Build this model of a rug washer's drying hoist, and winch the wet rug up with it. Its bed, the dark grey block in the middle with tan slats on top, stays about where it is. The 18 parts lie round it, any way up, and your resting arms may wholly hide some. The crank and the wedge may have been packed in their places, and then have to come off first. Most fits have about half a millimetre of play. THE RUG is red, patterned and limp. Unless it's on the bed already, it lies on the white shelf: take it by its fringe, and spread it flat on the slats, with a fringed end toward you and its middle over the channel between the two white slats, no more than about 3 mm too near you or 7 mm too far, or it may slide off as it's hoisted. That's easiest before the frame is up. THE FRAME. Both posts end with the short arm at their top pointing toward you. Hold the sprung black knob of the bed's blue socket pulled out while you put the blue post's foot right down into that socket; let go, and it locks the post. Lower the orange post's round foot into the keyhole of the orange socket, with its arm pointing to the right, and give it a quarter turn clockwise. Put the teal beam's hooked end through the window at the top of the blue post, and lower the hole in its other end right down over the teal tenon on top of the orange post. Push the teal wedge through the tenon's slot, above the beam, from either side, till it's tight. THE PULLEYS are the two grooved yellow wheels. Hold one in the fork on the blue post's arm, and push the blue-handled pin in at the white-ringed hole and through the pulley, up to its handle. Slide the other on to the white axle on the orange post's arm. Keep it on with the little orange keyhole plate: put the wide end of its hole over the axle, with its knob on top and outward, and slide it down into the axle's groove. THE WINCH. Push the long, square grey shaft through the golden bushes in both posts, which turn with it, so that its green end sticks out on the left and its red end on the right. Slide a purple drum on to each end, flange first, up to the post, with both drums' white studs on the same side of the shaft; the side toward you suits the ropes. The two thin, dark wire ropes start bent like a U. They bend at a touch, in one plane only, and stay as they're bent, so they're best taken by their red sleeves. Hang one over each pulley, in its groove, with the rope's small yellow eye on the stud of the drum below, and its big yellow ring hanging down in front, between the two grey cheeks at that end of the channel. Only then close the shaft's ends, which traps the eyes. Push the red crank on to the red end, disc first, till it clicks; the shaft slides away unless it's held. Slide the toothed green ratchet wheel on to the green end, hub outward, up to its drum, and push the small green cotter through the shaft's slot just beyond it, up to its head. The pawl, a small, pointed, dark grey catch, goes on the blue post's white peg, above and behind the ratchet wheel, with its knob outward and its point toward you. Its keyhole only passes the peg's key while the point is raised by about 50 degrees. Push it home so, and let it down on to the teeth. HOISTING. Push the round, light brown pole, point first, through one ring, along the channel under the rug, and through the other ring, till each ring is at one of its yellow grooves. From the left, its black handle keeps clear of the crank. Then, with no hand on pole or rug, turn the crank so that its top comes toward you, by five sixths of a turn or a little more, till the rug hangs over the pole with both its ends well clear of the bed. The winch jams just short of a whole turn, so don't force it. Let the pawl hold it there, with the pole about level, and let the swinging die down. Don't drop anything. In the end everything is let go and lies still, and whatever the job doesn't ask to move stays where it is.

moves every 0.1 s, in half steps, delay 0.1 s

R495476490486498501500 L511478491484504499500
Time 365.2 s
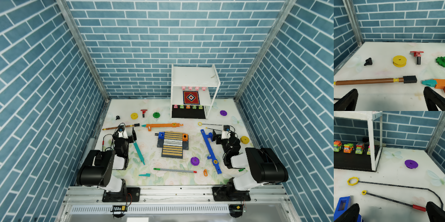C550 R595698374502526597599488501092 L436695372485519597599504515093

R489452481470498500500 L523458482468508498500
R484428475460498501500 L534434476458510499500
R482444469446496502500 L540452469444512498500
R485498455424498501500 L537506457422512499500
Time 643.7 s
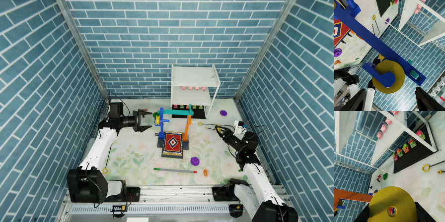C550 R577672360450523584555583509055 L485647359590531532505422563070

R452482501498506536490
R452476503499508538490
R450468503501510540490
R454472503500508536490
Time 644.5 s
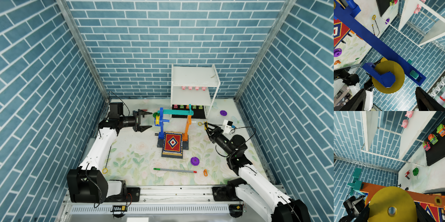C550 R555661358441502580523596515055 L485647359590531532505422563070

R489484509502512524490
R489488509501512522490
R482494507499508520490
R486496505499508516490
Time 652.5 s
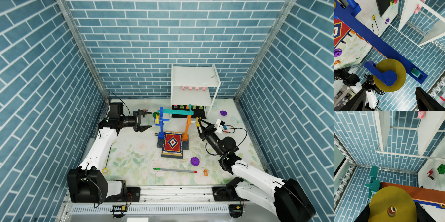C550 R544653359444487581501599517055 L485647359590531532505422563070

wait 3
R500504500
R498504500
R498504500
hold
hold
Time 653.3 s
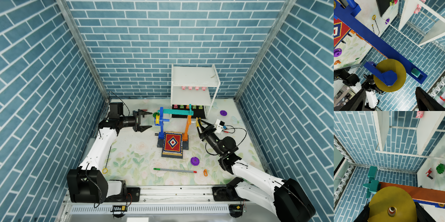C550 R544654359443488581502599516055 L485647359590531532505422563070

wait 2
R494498500
R488498501
R488496499
R488492501
R486490501
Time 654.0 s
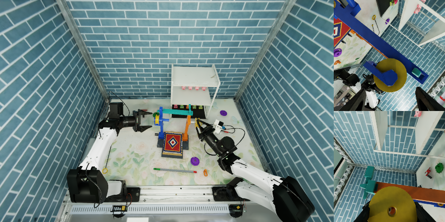C550 R542655359443489582502599515055 L485647359590531532505422563070

R484490501
R480490499
R474490498
R500500500500500500490
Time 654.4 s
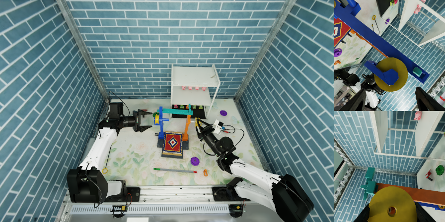C550 R542655360447488584501599515055 L485647359590531532505422563070

R500500500500500500490
hold
R496500496
R496500496
R502500496
R508498495
R510500493
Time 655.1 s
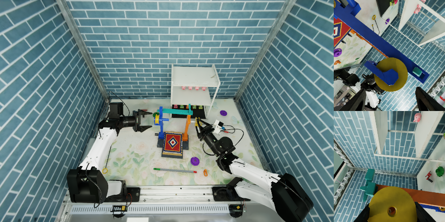C550 R543654360448488584501599515055 L485647359590531532505422563070

R505496488500492498490
R503498484500488496490
R501504488498490496490
R499510492498492496490
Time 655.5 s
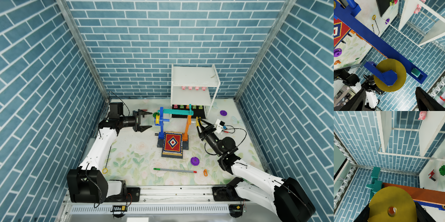C550 R543652359445485582500598518055 L485647359590531532505422563070

R498516496496496496490
R500516500496498496490
R502516502496500496490
R502516502496500496490
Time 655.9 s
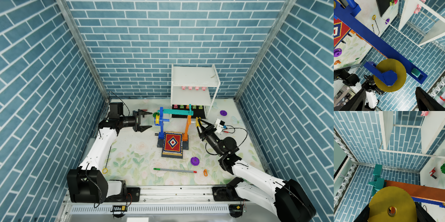C550 R543651358442485580500598519055 L485647359590531532505422563070

R502514502
R502512500
R502508500
R502504500
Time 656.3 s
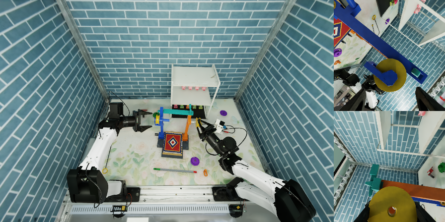C550 R543653358442487580501599517055 L485647359590531532505422563070

hold
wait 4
R502496500
R502496502
hold
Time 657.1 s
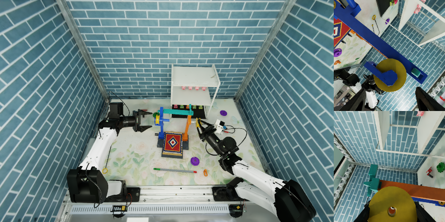C550 R543653358442487581501599516055 L485647359590531532505422563070

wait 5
R496498500
R496498500
R496498500
R498498502
hold
R498498502
R498496502
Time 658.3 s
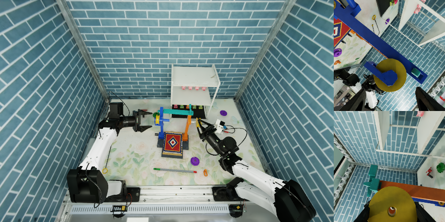C550 R544653358442488581502599516055 L485647359590531532505422563070

R498494500
R498494500
R498494500
R498494500
R500492500
R500492500
R500492500
R500494500
R502496500
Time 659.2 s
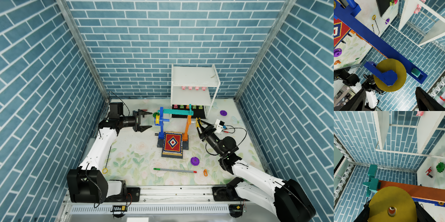C550 R543653358442488580502599516055 L485647359590531532505422563070

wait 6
R496498500
R488498503
R488498503
R484498503
R482500501
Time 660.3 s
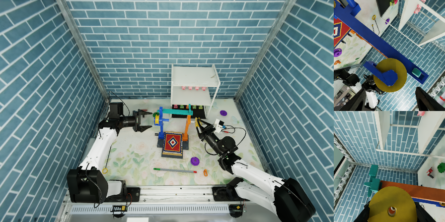C550 R542653359443487581502599517055 L485647359590531532505422563070

R482500499
R478502499
R478498499
R482496499
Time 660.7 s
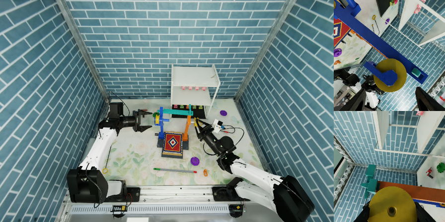C550 R540653359443488581502599516055 L485647359590531532505422563070

R482496501
R482496501
R484496501
R484496501
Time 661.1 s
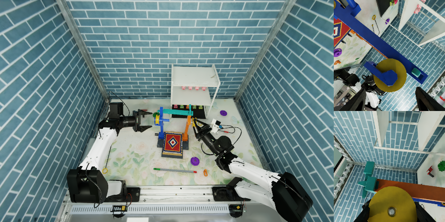C550 R538654359442488581502599516055 L485647359590531532505422563070

R484496501
R484496501
R490496501
R494496500
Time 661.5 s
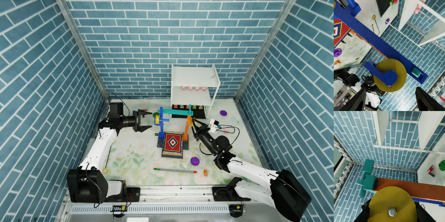C550 R536654359442488581502599516055 L485647359590531532505422563070

R494496500
R494496500
R494496500
R496496498
